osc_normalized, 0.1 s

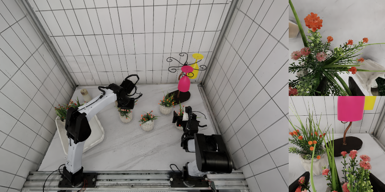R 360 -312 116, 98 5 -19, 4 -100 -5, 93. L 402 32 125, 24 -15 -96, -13 -98 12, 33. Camera -133 -94 862, 65 3 -76, 0 -100 -4

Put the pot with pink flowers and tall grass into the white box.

[0.000, 0.000, 0.000, 0.000, 0.000, 0.000, -1.00, -0.003, 0.003, -0.002, 0.000, 0.000, 0.000, 0.27]
